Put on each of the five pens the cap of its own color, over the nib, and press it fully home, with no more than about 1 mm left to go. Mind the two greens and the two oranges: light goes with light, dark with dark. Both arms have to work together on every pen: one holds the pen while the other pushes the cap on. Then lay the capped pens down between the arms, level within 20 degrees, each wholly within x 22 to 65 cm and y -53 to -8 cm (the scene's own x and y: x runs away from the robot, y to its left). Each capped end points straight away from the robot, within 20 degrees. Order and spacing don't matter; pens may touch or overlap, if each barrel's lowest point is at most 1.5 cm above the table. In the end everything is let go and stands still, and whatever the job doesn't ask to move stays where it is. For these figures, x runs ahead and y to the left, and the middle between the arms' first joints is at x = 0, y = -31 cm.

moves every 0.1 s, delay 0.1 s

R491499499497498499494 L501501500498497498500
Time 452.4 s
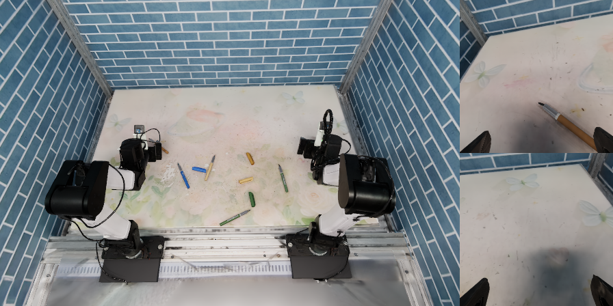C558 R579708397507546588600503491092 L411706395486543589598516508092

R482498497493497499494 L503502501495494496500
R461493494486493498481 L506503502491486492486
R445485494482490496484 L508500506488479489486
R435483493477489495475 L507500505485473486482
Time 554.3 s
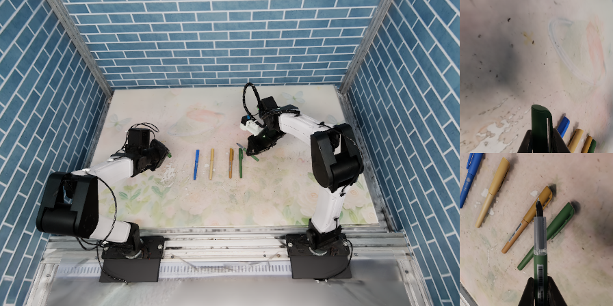C558 R510708382450587497569541560010 L439711388524572565551434555016

R454482510494482515491 L565456567530481475490
R459483507495484514491 L557451558529483477490
R464484503495485513491 L550451545526486480490
R472486498495488511491 L538457526521490485490
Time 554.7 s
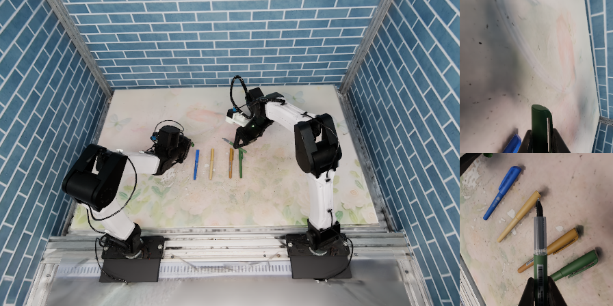C558 R498705388443581484554551567010 L459710401525556579531418548016

R478486497496490510491 L531465514516493490490
R484488495497493508491 L520469510513495493490
R488489494498495507491 L512471511511496494490
R490489495499497506491 L507473512510497495490
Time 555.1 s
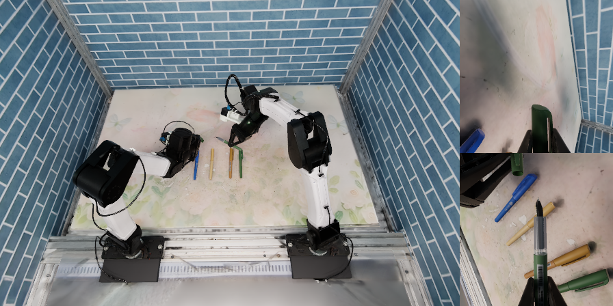C558 R496705388442579478549555568010 L463708401523551583526415545016

R490490496500498506491 L507475511509499496490
R489490497500498506491 L508476510508500496490
R489490498501498506491 L508476510508500496490
R491491499501498505491 L508478509507501497490
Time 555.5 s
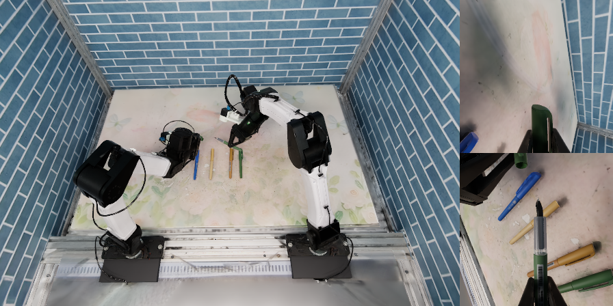C558 R495704387441577477548557567010 L464707402522548585525413543016

R494493500501499504491 L507483506505501498490
R496494502 L504490502503501499490
R498496502 L502495500
R499497503 L500497499
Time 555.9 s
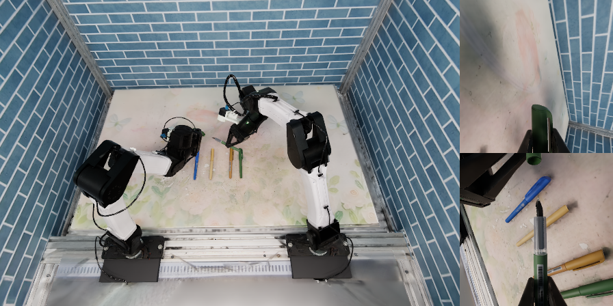C558 R493703386438575476545558568010 L465703404524544587523411539016

R500498502 L500498499
R500499502 L500498499
L500498499
L499498499
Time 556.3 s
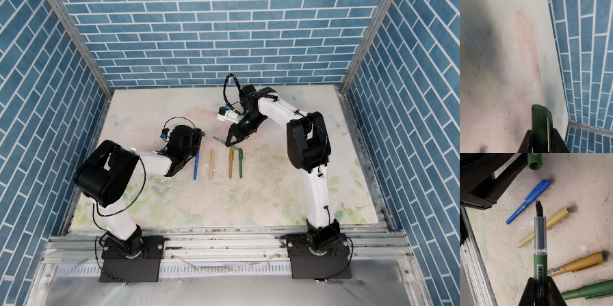C558 R493702387438575477545558568010 L465703404524544587523411539016

L499498499
hold
hold
hold
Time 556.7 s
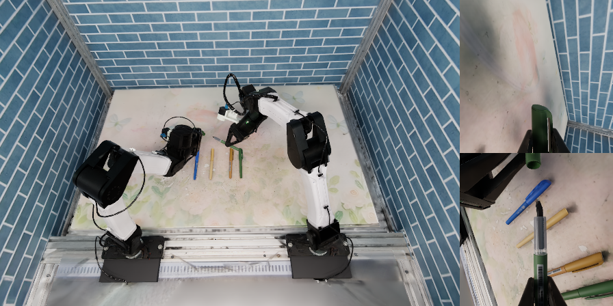C558 R493702387438575477545558568010 L465702404524543587523410538016

L499502499
L499502499
L504503499
L508503499
L511503498
L513503498
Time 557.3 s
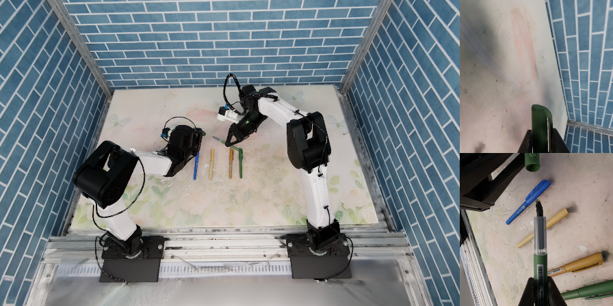C558 R493702387438575477545558568010 L468702403525543587524410537016

L511503499
L509504500
L505505501498498499490
L502507502498498499490
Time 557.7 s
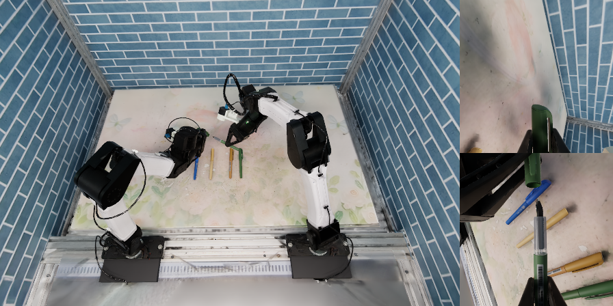C558 R493702387438575477545558568010 L470701402525542587525410536016

L501507503497498499490
L501507503497498499490
L501507503497498499490
L501508502497498500490
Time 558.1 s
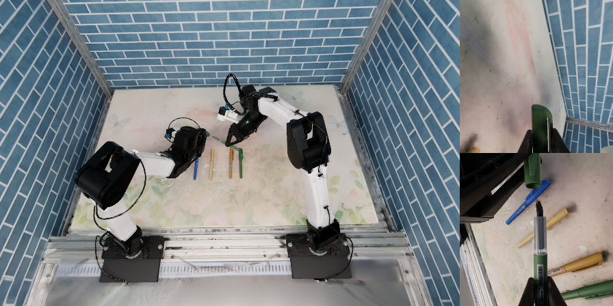C558 R493702387438575477545558568010 L470700402525542588523410536016

L501509501
L500510500
L500507499
L500503500
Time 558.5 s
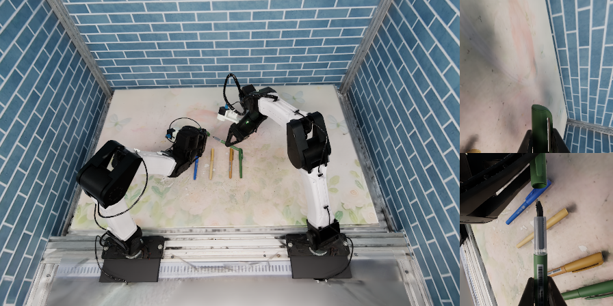C558 R493702387438575477545558568010 L470703403523544587523411539016

hold
hold
hold
hold
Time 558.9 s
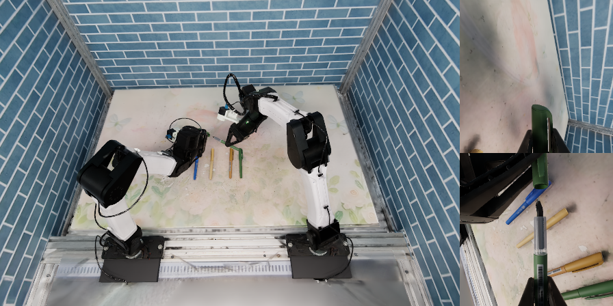C558 R493702387438575477545558568010 L471703402523544587523411539016

hold
L503500498
L506500497500501500490
L508500495500502500490
L508500496
L507500496500502500490
L509500495500503500490
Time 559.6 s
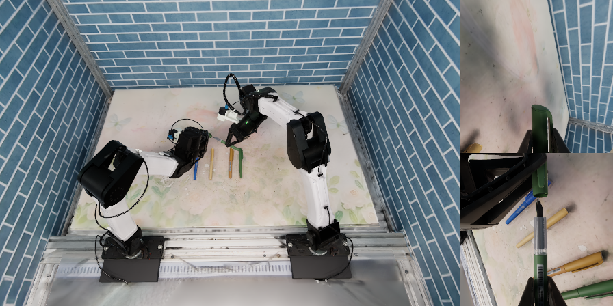C558 R493703387439575477545557568010 L473702402524544587524411538016

L514501491
L517501488499501500490
L519501486499499500490
L518501486500497500490
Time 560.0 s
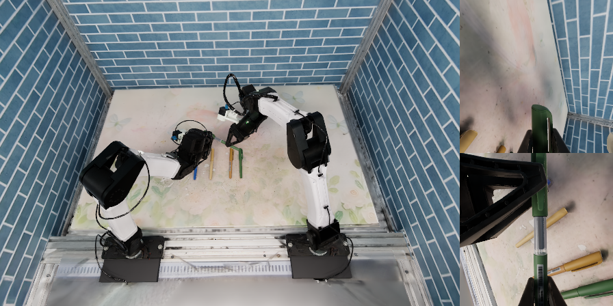C558 R493703387438575477545557569010 L480702398527543586524411538016

L514502488500496501490
L511502490500496501490
L508502492500497501490
L511502491
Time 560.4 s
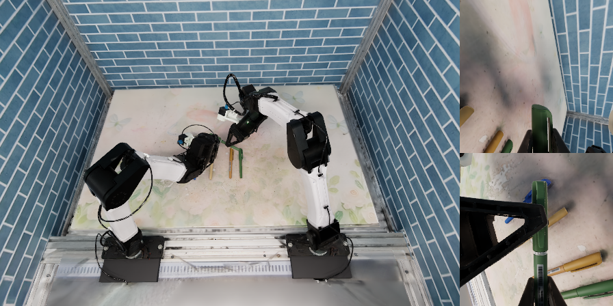C558 R493703387439576477544557569010 L482702396523543587523410538016

L511501492
R499499501 L510501494
R498499502 L510501494499503500490
R498499502 L510501495499503500490
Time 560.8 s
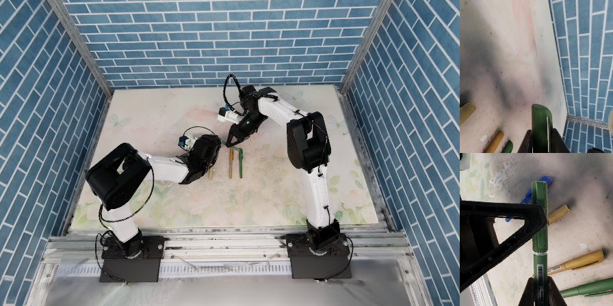C558 R494703386439576476544557569010 L482702395521543588522410538016

R498499502 L510501495499504500490
R498499502 L510501495499504500490
R498499502 L509501495500504500490
R498499502 L509500495500504500490
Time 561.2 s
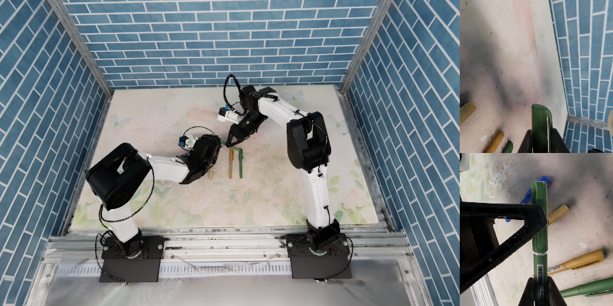C558 R494703386439576476545558568010 L483702395520543588522411539016

R498499502 L508500495500503500490
R499499503 L506500496500503500490
R499499503 L506500497500503500490
R498498503 L506500497500503500490
R499498503 L506500497500503500490
R499499503 L505500497500503500490
R499499503 L505499497500503500490
R499498503 L505499497500503500490
R499498503 L505500497500503500490
R499499503 L505500497500503500490
R499499503 L505500497500503500490
R499499503 L505500497500503500490
R499498503503499501509 L498500502
R499498503 L492500506
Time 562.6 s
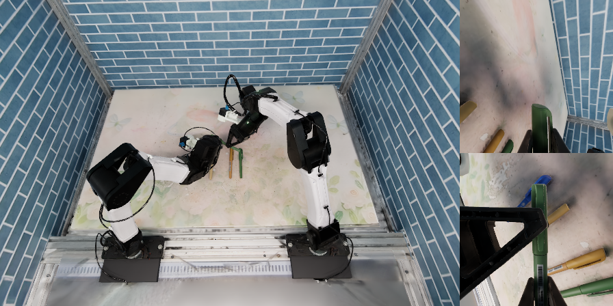C558 R494703386439575476546559567010 L483702395520543588522411539016

R499499503503499501532 L492500505500503500490
R499499503503499501532 L493500504
R501499498501498499517 L489500505
R504500491497498498500 L481499509501495500490
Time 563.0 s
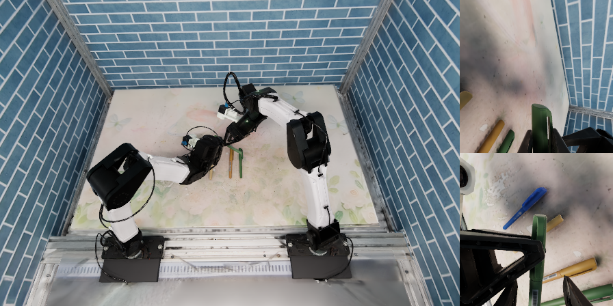C558 R492703389437575480545556569041 L486703394527544586526411538016

R504500491497498498500 L481499509501494500490
R504500491497498498500 L480499509501494500490
R510492494497498498500 L482499508501494500490
R516483498 L484498507501494500490
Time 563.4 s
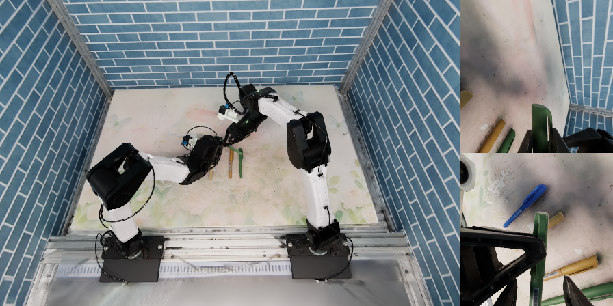C558 R493703388438575478545557569041 L485703394527544585526411538016

R523476503 L485498505499498503490
R528473505 L486499502497502506490
R533480501501505498500 L482502498493509514490
R532486496503509496500 L479507495488515521490
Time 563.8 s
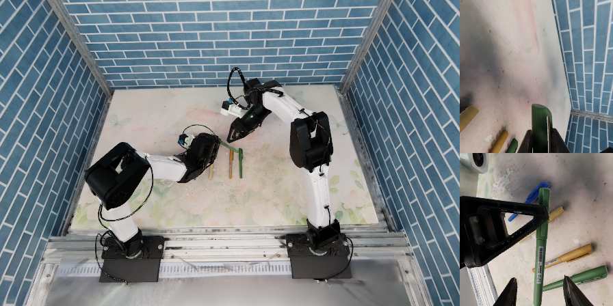C558 R500694389438576480546556569041 L480703396526548584532414540016

R534493491506514493500 L477512491485520527490
R537500494509519490500 L478516490482524531490
R542507498511524488506 L480515489481526532490
R546510504513527487506 L479514487480527532490
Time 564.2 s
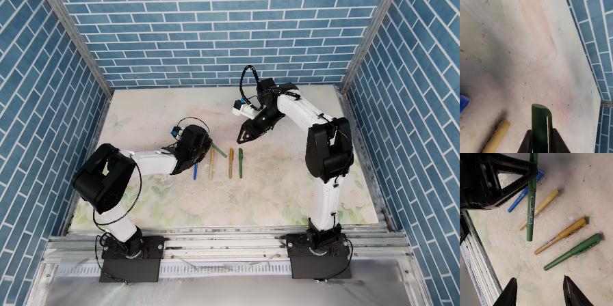C558 R509691382440580492557549566043 L473706396526564572557429543016

R549510507514530487506 L477515484480527532490
R550509508516531487500 L475516482479527533490
R554508507517533486505 L473518482478527533490
R557508507517535485500 L471522481477527534490
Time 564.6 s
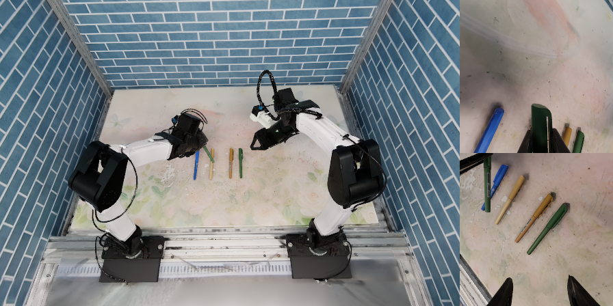C558 R524692377450585517576534555050 L467706395521580557582454534016

R561506507518537484505 L468527479476526535490
R565506507519539484500 L466529477475526536490
R568505506520540484505 L468525477476525535490
R569503505520541484500 L468521480478523534490
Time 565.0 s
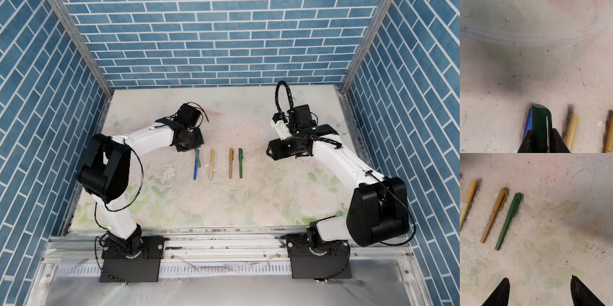C558 R543694372475585546595513529057 L460712393506593536598489513016

R558501508518535486500 L471521482482517527490
R548499510515530489500 L473521483486511521490
R533499514510521492500 L478526485489506515490
R523499514507515495500 L483530489492502511490
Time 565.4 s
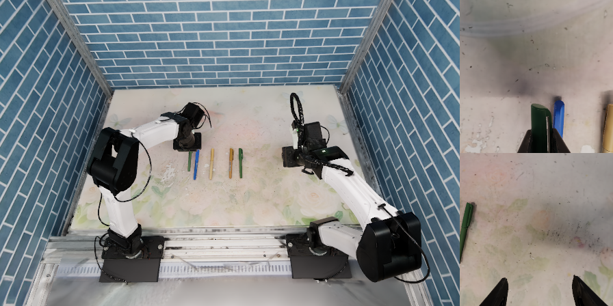C558 R553694371493581559600502509057 L456716392496596528600504501016

R516499514505511497500 L486532490493500509490
R513500512504509497500 L488532490494499507490
R512501511504508497500 L489523492496499506490
R511501510504508498500 L490514493497499505490
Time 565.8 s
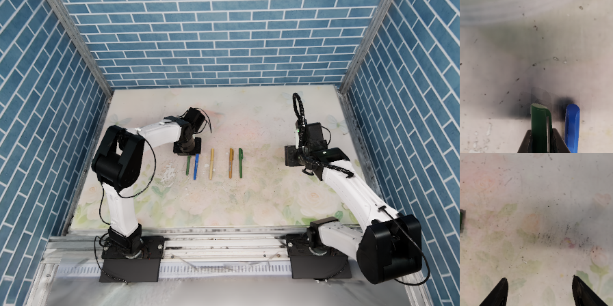C558 R555693373497579561600501505057 L455723390494597525600506499016

R509502509503506498500 L490510494497499505490
R506502506501504499500 L490508494496499506490
R503502504 L489508493496498506490
L489508492496498506490
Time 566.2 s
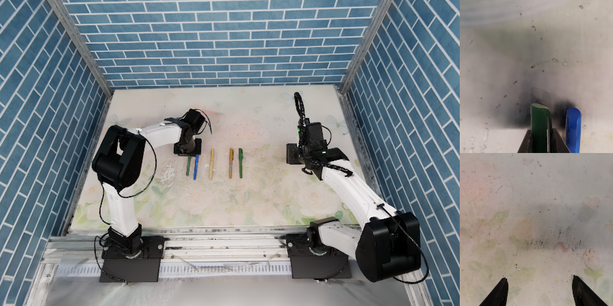C558 R557694374500578562600499500057 L455723391494596526600506499016

L490508492495498505490
L492507492496498504490
L495504494497499503490
L498501497
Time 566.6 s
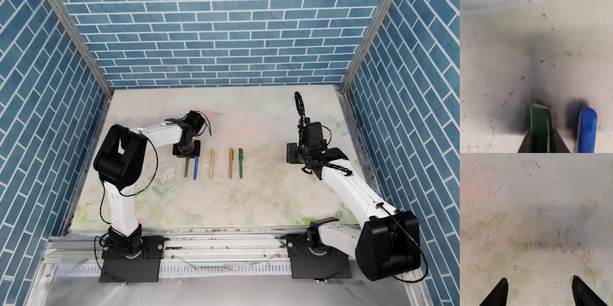C558 R557694375501578563600499500057 L453725389490597523599511500016

hold
hold
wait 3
L501500500500500499507
hold
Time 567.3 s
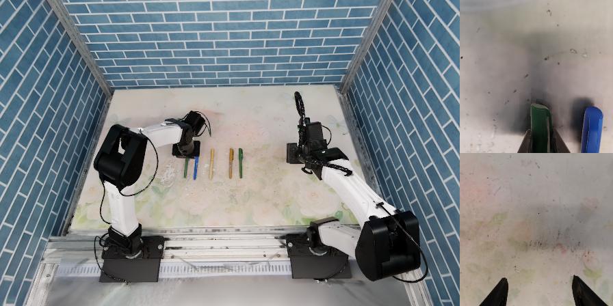C558 R557694375501578563600499500057 L452725389489597523599511500016

L501499500500500499518
L501499499499500500517
L501499500500500499511
L502498502
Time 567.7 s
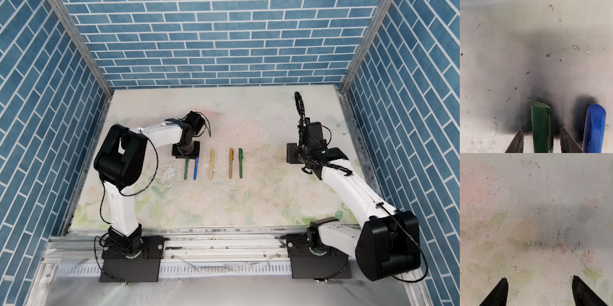C558 R557694375501578563600499500057 L452725388488597522599512500033

L503491503
L503484504
L504473505
L505463507
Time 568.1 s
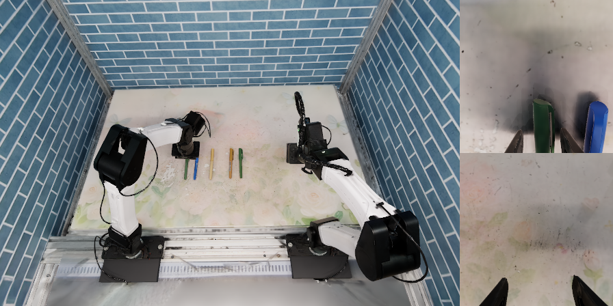C558 R557694375500578563600500500057 L452724388488597521599513500033

L502455505
L498449501503500498500
L488452494506500497505
L480458489510501497505
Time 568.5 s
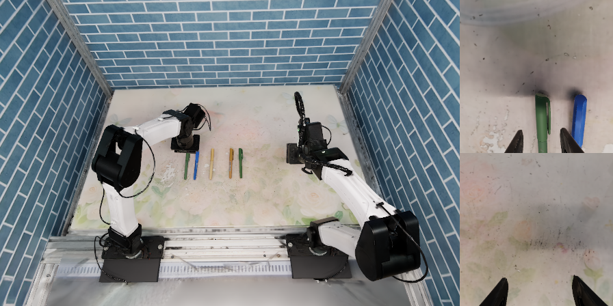C558 R557694374500578562600500500057 L452713390488597523599512501035

L471467483513501496508
L467474481515502496506
L467476485518503496508
L468474490521504496506
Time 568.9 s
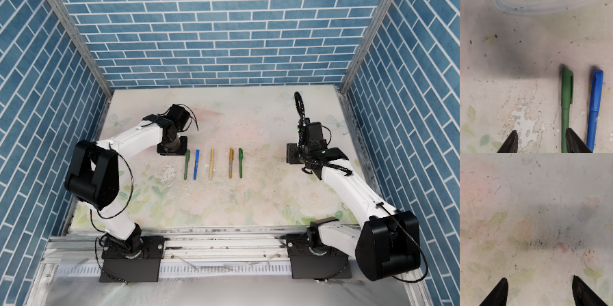C558 R557694374500578562600500500057 L440706380491595531600509503045

L470472493522504495509
L470472493523505495506
L472472494522505495508
L474473493521506496505
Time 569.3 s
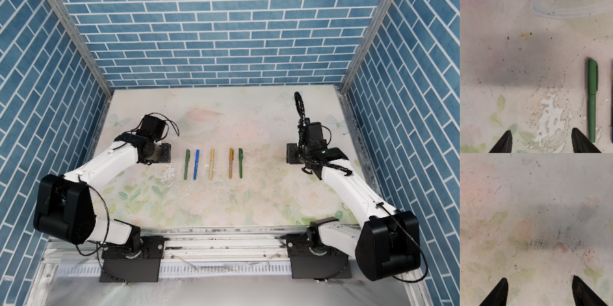C558 R557694374500578562600500500057 L428700374494588547600504505056

L483477498518506497505
L489481501515507497500
L498486505511507498500
L502489507509506499500
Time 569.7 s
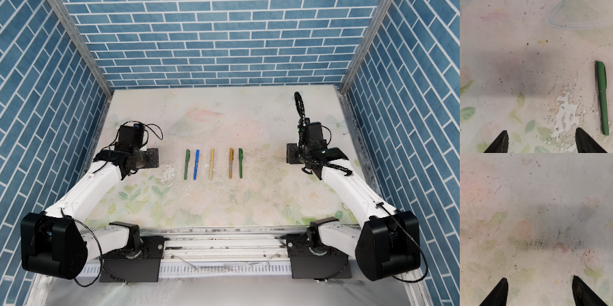C558 R557694374500578562600500500057 L421696370497583556600501505060

L506490508508505499500
L505491508507504499500
L504490508507504499500
L504490508507503499500
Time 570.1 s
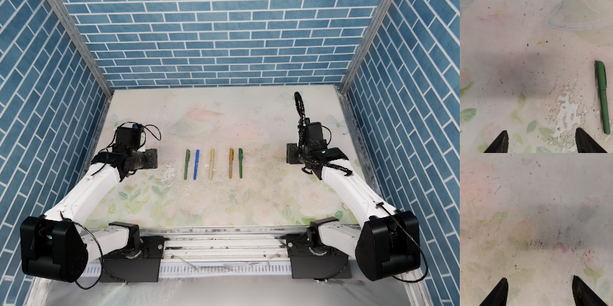C558 R557694374500578562600500500057 L422696371498582557600500503060

L504491507506503499500
L502494506504502500500
L501497503
hold
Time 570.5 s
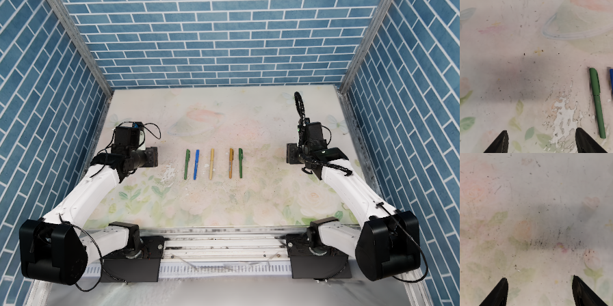C558 R557694374500578562600500500058 L423694372500579561600500500060

hold
hold
hold
hold
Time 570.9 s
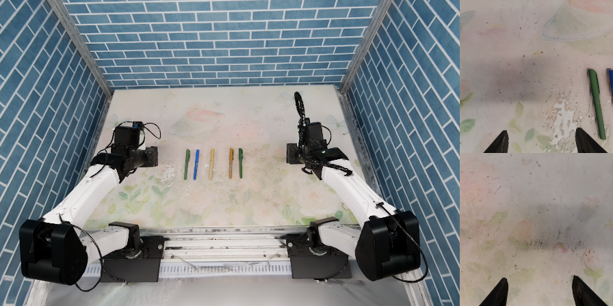C558 R557694374500578562600500500058 L423694373500579562600500500060

hold
hold
hold
hold
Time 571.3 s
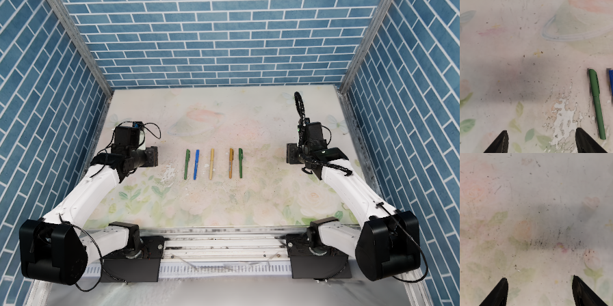C558 R557694374500578562600500500058 L423694373500579562600500500060

hold
hold
hold
hold
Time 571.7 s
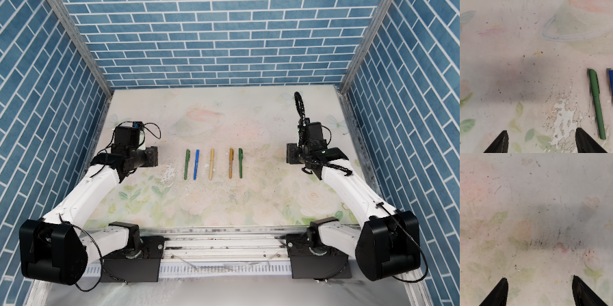C558 R557694374500578562600500500058 L423694373500579562600500500060

hold
hold
hold
hold
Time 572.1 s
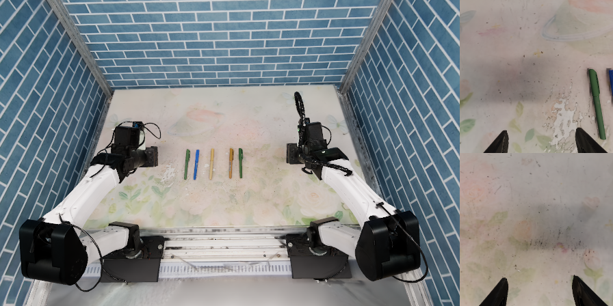C558 R557694374500578562600500500058 L423694373500579562600500500060

done
